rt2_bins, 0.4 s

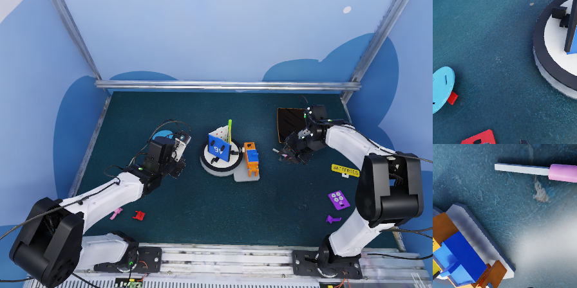R 349 -203 96, 20 43 -88, -52 -71 -47, 22. L 328 177 120, 74 -18 -65, -47 -83 -30, 16. Camera -123 27 847, 57 2 -82, 2 -100 0

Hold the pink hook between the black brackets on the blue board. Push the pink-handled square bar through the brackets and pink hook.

0 127 102 114 98 64 201 177 111 206 123 151 155 133 208
